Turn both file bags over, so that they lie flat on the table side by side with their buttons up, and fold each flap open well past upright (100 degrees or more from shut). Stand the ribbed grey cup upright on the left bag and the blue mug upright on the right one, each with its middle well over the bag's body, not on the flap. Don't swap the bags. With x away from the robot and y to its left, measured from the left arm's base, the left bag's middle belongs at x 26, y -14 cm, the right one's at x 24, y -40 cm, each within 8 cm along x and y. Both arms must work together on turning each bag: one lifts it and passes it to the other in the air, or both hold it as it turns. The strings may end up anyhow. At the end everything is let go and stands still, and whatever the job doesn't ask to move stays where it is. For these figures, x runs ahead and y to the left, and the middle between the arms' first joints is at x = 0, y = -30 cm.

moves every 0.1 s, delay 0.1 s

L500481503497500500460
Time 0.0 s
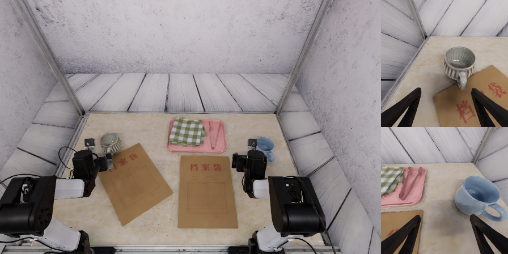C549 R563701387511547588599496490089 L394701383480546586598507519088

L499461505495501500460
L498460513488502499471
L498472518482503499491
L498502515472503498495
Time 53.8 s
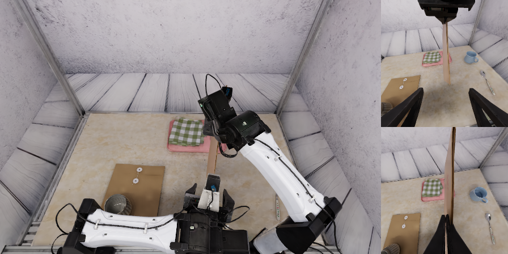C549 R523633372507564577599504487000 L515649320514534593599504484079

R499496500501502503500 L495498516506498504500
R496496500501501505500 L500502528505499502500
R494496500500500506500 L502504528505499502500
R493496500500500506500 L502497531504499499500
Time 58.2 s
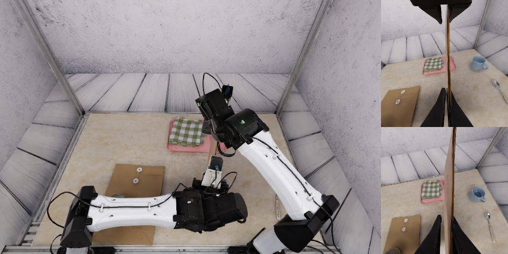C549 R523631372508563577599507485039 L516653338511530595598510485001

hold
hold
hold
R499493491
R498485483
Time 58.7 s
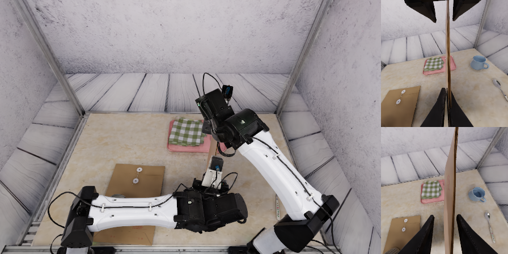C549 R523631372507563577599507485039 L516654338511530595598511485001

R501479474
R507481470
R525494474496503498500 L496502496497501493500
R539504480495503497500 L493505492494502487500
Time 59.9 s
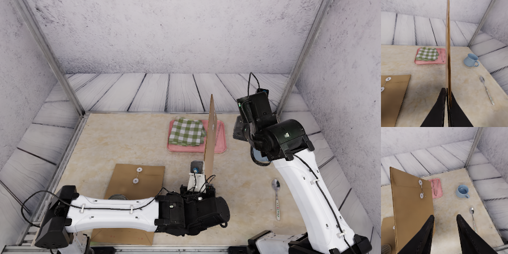C549 R547628363512565575598505479039 L510660334522539589597483483001

R507533520495495502500 L494507485490502477500
R506530518496495502500 L493508486491502479500
R508532519495496503500 L493509486490503478500
R508534521495496503500 L494510486489503477500
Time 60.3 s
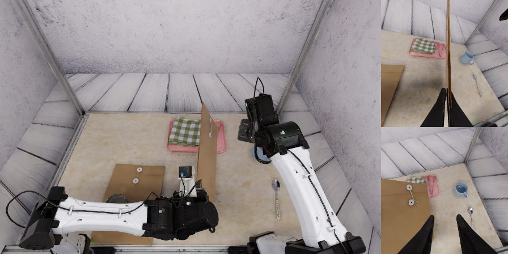C549 R552638368512570571598504480039 L507664331530542586593467484001

R508534520495497502500 L494509486490503479500
R508538521494497502500 L496511485490503478500
R509539523494497502500 L496514484489503476500
R509536521494498502500 L496514486490502478500
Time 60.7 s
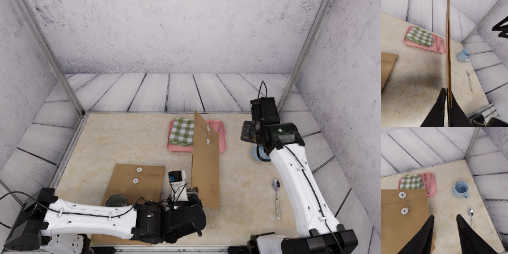C549 R557648374512573567598503479039 L503671327539544581585449487001

R510538521494498502500 L496515486490502477500
R511539521494497503500 L497516485489502476500
R511537519494498503500 L497515486490503478500
R511539520494498503500 L497516485490503477500
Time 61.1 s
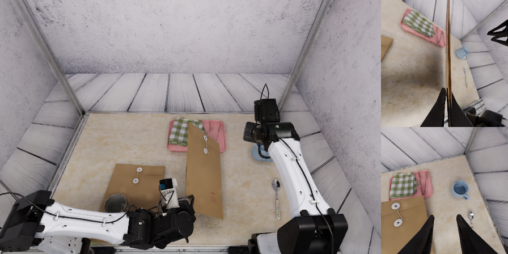C549 R562658380513577563597502477039 L500680324546545577576436491001

R510541520494498502500 L498515485489503475500
R510538517494498502500 L498514486490503476500
R512540518493498502500 L498516486490503475500
R513541519494498503500 L498518487491503473500
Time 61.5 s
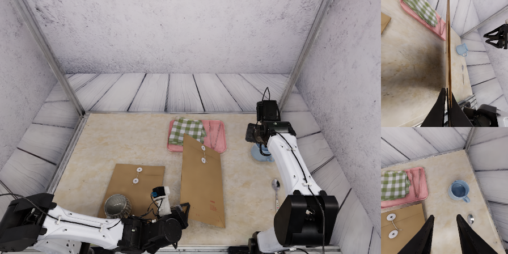C549 R566667386514580558597501477039 L497688321554543573565424496001

R512539517494498503500 L498517487492503476500
R512541517493499503500 L499520490493503477500
R511539516494499503500 L501521491495503480500
R511538515494499503500 L500521492496503482500
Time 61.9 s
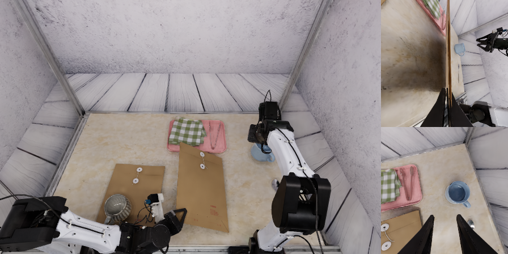C549 R571678392514583554597499476039 L494697319561535571550413501001

R507527510496498503500 L500512493498503487500
R505522509497498503500 L500510493498504490500
R504518508497498503500 L499510493498504492500
R505520508497499503500 L498511493498504492500
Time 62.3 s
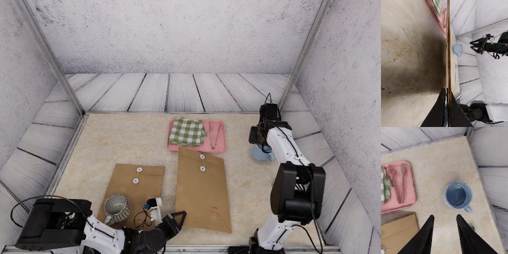C549 R574684395514585551597499476039 L494702319564530571541409501001

R505519508497499503500 L497510494499504493500
R503516507498499503500 L497509494499503495500
R502513506498499503500 L497508494499503496500
R502512506498499503500 L497508494499503497500
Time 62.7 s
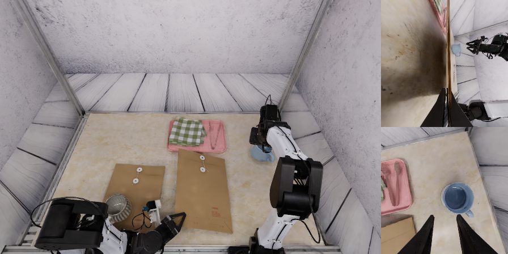C549 R576688397514586549597498476039 L494704319566526570536407501001

R503512506498499503500 L496509494499503497500
R503513505497499503500 L496509494499503497500
R502512503498499503500 L496508494499503498500
R500510501498499503500 L496506494499503499500
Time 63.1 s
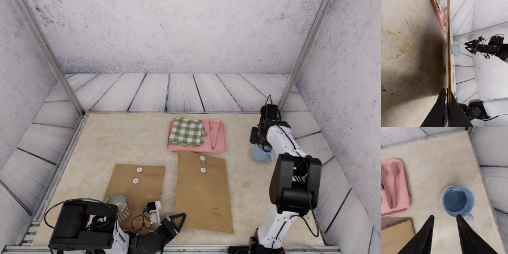C549 R577690399514586548597498476039 L494706319567523570532405501001

R499509500498499503500 L496504494499503500500
R499509499498499503500 L496504494499503501500
R499509499498499503500 L496504494499503501500
R499509499498499503500 L496504494499503501500
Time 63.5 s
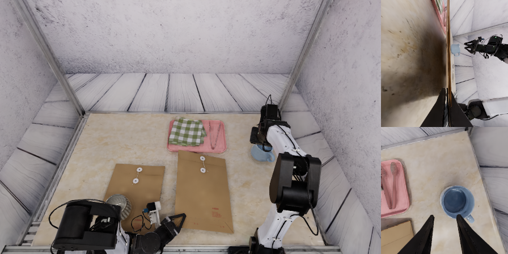C549 R577690399514586549597498476039 L494706319567523570532405501001

R498508499498500503500 L497503495499503501500
R498506499 L498503497
R498503499 L499503498
L500503498
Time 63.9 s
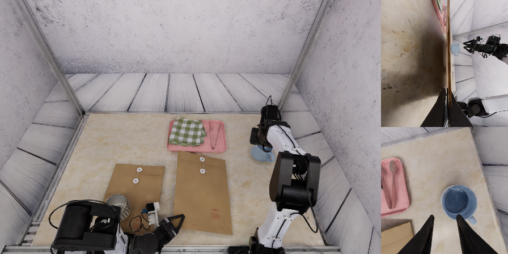C549 R577692399512587548597500477039 L493706318568523570532405500001

L500503498
L500503498
L500503499
L500502499
L500502499
L500502499
L500502499
L500502499
L501502499
L501502499
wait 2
L501500499499501500540
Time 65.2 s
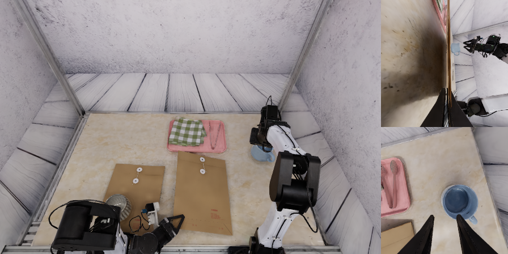C549 R577692399511587547597500476039 L493706318568523569532405500001

L501500499500501500540
L500496502500498498525
L500490505501496495500
L499489506502496495500
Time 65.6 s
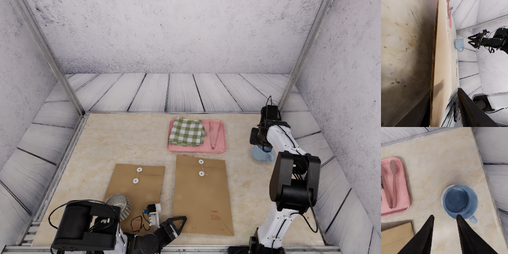C549 R577692399511587547597500476039 L493710316570529565537407501040

L499489506502496495500
R501505502 L497497505495495497500
R501510505 L493506504488494500500
R501514507 L491515502481494502500
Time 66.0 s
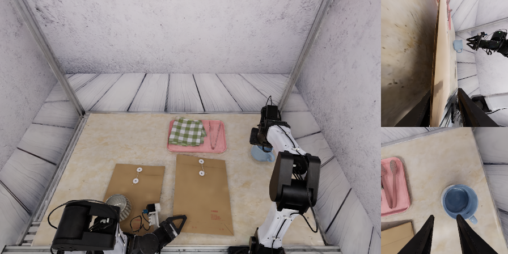C549 R577693399511588547597500476039 L493708317570528566533406505040

R502516509500499499500 L490523500478495505500
R502514510 L487530498477496507500
R502514511 L484532496478497508500
R502513511 L479525492483498507500
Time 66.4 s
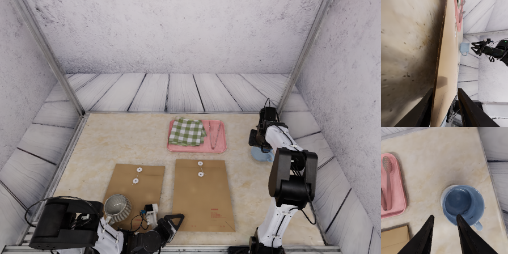C549 R577698400511589545597500476039 L490712316566541563533409525040

R503514512 L475518490489499506500
R502514511 L472505489493500505500
R502514511 L473497490496500504500
R502510509 L482494492497500504500
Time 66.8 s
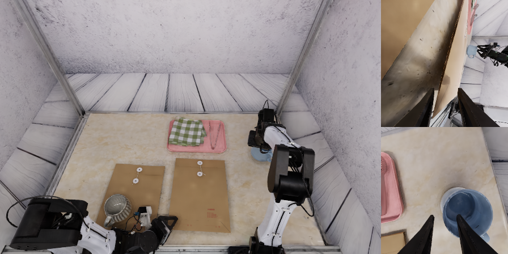C549 R577702403511589545597500476039 L484712315564547561534412532040

R502508507 L486496495498500505500
R502505506 L487500498499499508500
R502505505 L489499499500499507500
R502506504 L492496499500499506500
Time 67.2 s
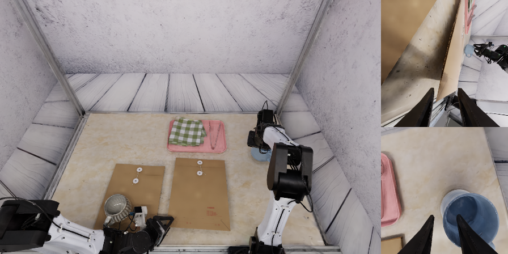C549 R577704404511588546597500476039 L481707312565547559533412534040

R502506504 L494496500500499505500
R502506504 L496495501500499504500
R501505503 L497495501500499504500
R501505503 L497494501500499504500
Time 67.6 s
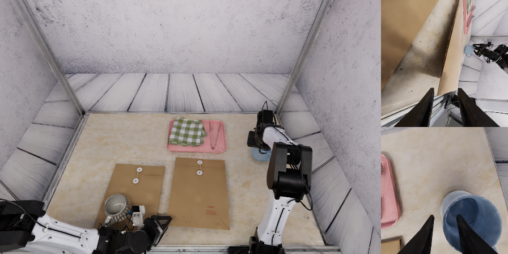C549 R578705405511588546597500476039 L479705312564549559535413534040

R501504503 L498493501500499503500
R501504503 L498496500
R501504502 L499499500
R501503502
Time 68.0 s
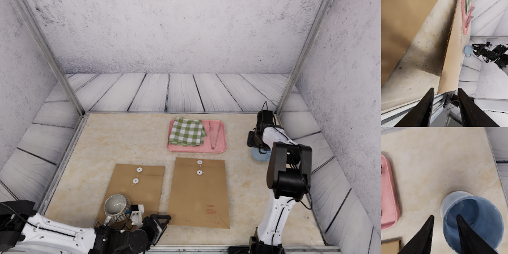C549 R578705405511588546597500476039 L479704312564549559536413534040

R501503502
R501503502 L501498501
R501503501 L502498501
R501503500 L501498501
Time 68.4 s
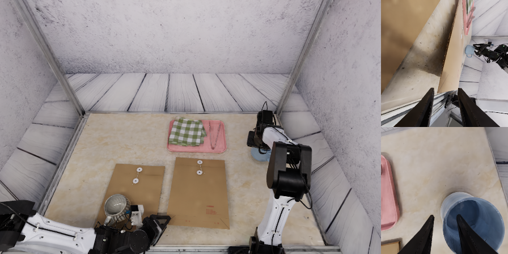C549 R578706406511588547597500476039 L479704312563550559537413534040

hold
hold
hold
hold
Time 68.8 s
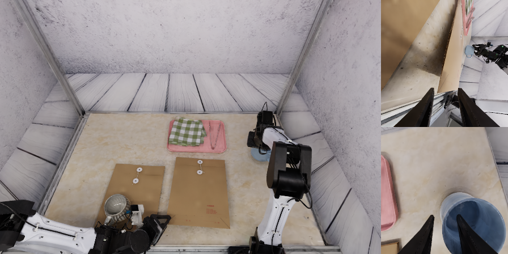C549 R578706406511588547597500477039 L479703312563550560537414534040

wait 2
L501513500
L501525500
L500535500
L498536500
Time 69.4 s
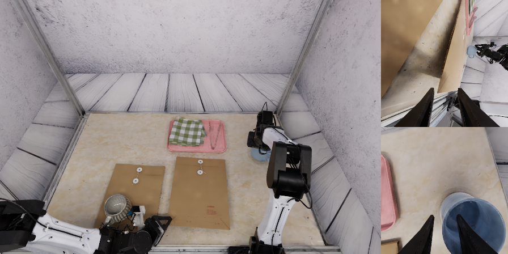C549 R578706406511588547597500477039 L479709312561552560540415534040

L498519495499503502500
L497504490497506507500
L493492485496508513500
L489492482495509519500
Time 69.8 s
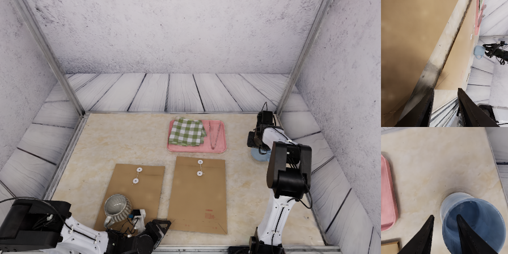C549 R578706406511588547597500477039 L479713311560555558544417534040

L485483485496508519500
L481476490497506519500
L480486494498504515500
L482502495498503514500
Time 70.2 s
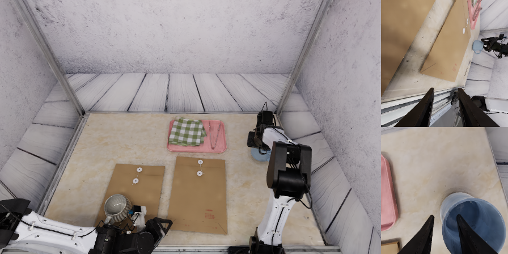C549 R578706406511588547597500477039 L480699308560559554549420534040

L482519495499503514500
L486519496499503511500
L492512496498503506500
L494509497498503504500
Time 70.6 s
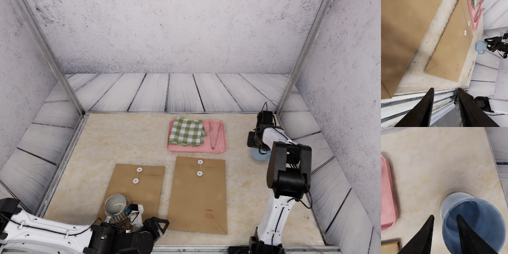C549 R578706406511588547597500477039 L476702308555565553556425534040

L496508497499502504500
L496506498499502503500
L497505499
L498503500
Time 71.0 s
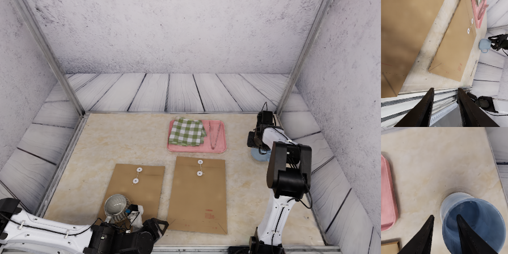C549 R578706406511588547597500477039 L476703307554567551559427534040

L499502500
hold
hold
hold
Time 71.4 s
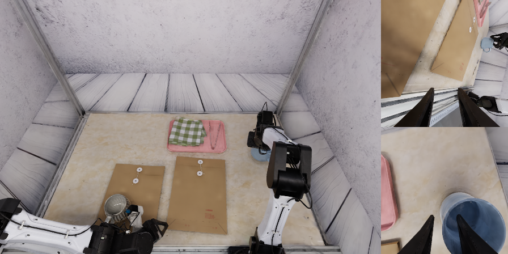C549 R578706406511588547597500477039 L475704306554568551560427533040

hold
hold
R500500500500500500460 L495495512502501503500
R500500500500500500460 L489491523504502507500
R494487495500498500482 L485489530505503510500
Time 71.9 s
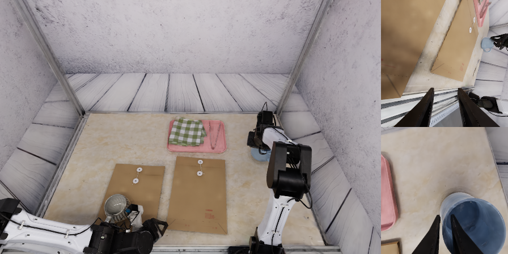C549 R578706406511587547597500477009 L474704310552568552562428533040

R488474489499495500492 L485488527505505512500
R486468487499495500492 L490489519504506511500
R478463480500492499492 L493488517504507510500
R471458479504489499492 L493488518504507509500
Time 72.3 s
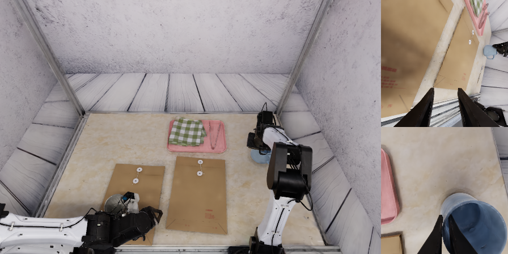C549 R575706401509591541598500479009 L468702318545572554570435529040

R465454479507486498492 L492487521504506509500
R475456490509489498492 L497488514503505506500
R476462492510489498492 L498488513503505505500
R474468490510488498492 L496489515503505506500
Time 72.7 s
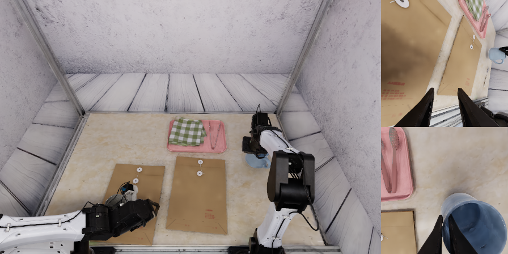C549 R566700392503591540599501490009 L465701323540574554576440525040

R468472482509486498491 L493488522504504507500
R474470491510488499492 L497488516504504505500
R473468493511488499491 L498490516504505505500
R473470492511488499492 L496492517503505506500
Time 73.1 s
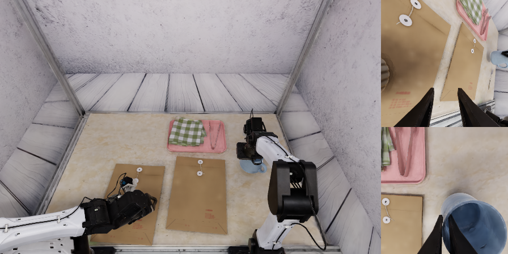C549 R558700384498592539600501501009 L462699328537575555581445521040

R467473485511486499492 L493491523504504508500
R473473492511489499492 L498490517503504505500
R474473492511489500492 L499491516504505505500
R473473491511489500491 L497492518504505506500
